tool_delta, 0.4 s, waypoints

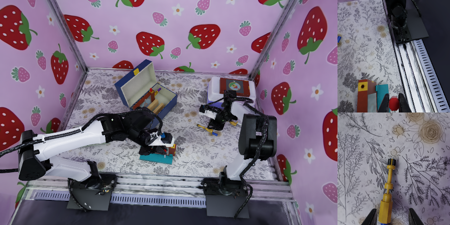R 234 851 494, -34 92 16, 44 0 90, 38. L -12 697 281, 71 68 -18, -25 0 -97, 11. Camera 911, 1 83 56, 100 -1 0

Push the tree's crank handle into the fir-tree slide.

R497499505500497500501 L500500500500500500489
